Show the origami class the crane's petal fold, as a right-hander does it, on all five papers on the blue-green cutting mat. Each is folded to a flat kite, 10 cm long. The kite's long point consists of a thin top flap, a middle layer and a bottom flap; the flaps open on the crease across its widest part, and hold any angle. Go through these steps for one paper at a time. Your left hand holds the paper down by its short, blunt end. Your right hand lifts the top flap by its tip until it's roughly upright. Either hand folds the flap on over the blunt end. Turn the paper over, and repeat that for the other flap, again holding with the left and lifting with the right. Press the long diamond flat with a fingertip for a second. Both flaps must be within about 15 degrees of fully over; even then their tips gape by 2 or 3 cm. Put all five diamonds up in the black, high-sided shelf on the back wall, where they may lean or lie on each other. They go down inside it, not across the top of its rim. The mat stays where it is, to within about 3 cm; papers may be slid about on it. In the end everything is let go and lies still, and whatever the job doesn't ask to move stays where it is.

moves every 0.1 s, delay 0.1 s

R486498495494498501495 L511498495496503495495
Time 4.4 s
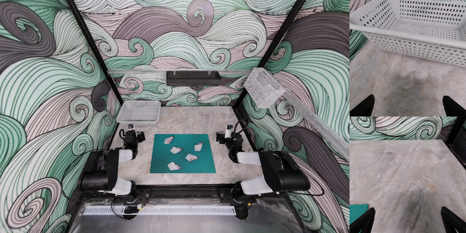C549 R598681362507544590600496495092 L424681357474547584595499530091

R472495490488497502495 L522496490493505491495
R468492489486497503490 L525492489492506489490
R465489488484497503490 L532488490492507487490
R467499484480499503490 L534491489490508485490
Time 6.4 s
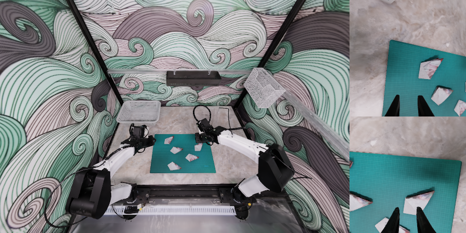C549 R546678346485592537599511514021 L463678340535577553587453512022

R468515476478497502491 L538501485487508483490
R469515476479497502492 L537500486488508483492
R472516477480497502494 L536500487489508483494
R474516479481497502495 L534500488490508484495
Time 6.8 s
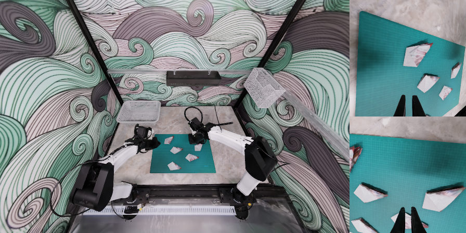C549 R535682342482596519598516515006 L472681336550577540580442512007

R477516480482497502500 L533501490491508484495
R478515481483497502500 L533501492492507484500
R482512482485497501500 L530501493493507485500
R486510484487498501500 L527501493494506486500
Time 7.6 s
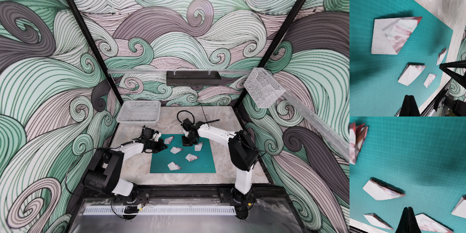C549 R524689338477597499596523515000 L485685332569569523568428515000

R499501491495499499500 L513502493496504493500
R499501492495499499500 L512503493496504493500
R499502493496500499500 L512503493496504493500
R500502494497500499500 L511503493496503494500
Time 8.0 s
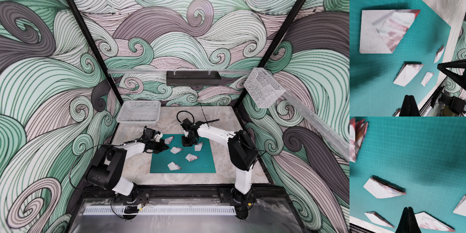C549 R524689337477597497596523515000 L488686331572566520565425516000

R501501496 L509502494497503495500
L507500495498502496500
L505500496498502497500
L504500495498502497500
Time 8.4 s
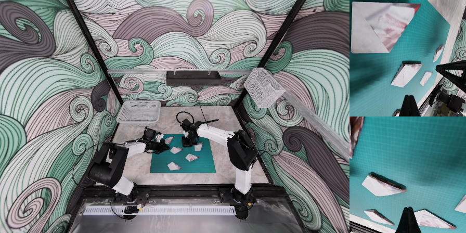C549 R524689336478597495596522515000 L489687331574565518563424516000

L504500495498502497500
L504500495498502497500
L503500496498502498500
L502500497
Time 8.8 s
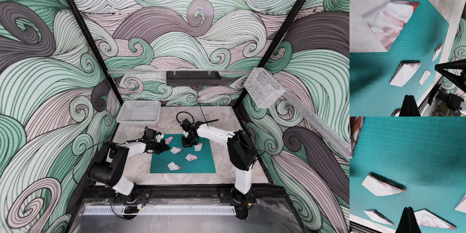C549 R524689336478597495596522515000 L490687330575564517562423516000

L501500498
hold
hold
hold
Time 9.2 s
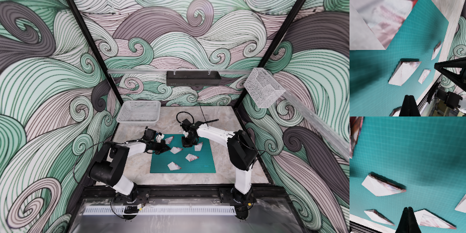C549 R524689336478597495596522515000 L490687330576563516561422516000

R500506502 L501508502
R501513503501498500500 L502515504
R500520502 L503516505
R500524499 L502513505
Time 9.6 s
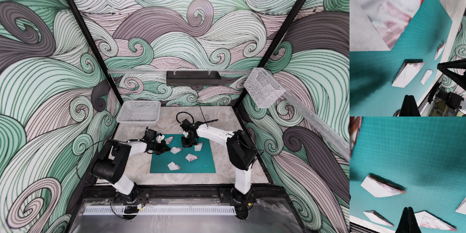C549 R524691336478597495596522515000 L491690330576564514561423518000

R501522497 L502508505504500500500
R501517497 L501508504503500500500
R501513498 L501510504
R501512498 L500513504
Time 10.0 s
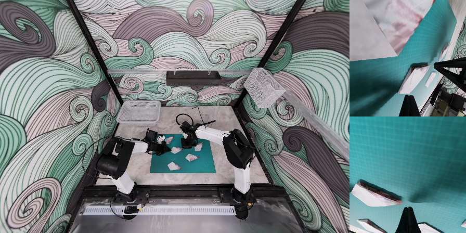C549 R524696336478597494596522515000 L491694330576564514561423517000

R501513497 L500514503
R502514496 L499514503
R501511495 L498510503
R500507495 L497510501
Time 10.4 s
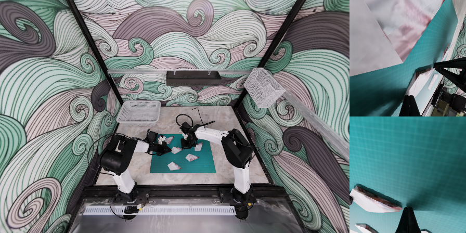C549 R523698337478597495596523515000 L492696331578561514560421516000

R497505495 L495510500501498503500
R494505494 L495510500500498504500
R490505494 L495509500500498504500
R488504494 L495509500499498504500
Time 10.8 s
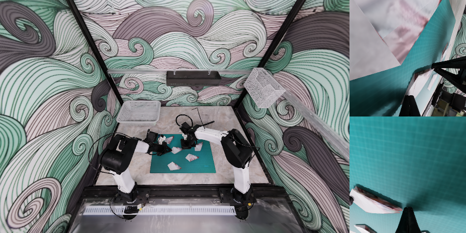C549 R523698336478597495596523516000 L493696331579560514559420514000

R490501495 L495509500499498504500
R490498495 L495509499499498504500
R489495495 L495508499499498504500
R487492495 L495508499499498504500
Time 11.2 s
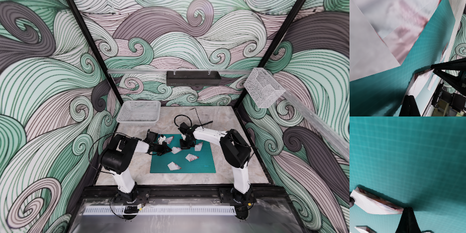C549 R522698336480598495597520515000 L493696331579560514558420514000

R487487495 L495508499499498504500
R486482496500498503500 L495508499498498504500
R487480496500498504500 L495508499498498504500
R488479497500498504500 L495508499498498504500
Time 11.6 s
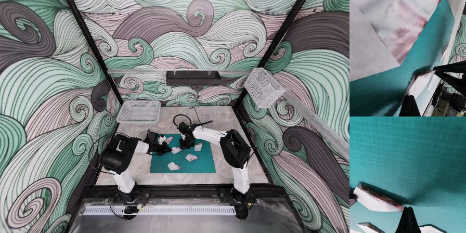C549 R522696335482598494597518514000 L493696331579560515558420513000

R495483499500498510500 L495508499498498504500
R501486500499498516500 L495508499498498504500
R506489501499499521500 L495508499498498504500
R508487503500498522500 L495508499498498504500
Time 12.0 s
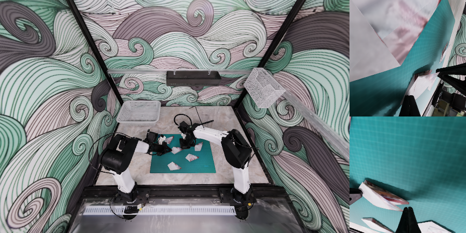C549 R522695335477597492596524514000 L493697331579560515558420513000

R506486505502498519500 L495508499498498504500
R499489504502497520500 L495508499498498504500
R495492502502496521500 L495508499498498504500
R495493501502496520500 L495508499498498504500
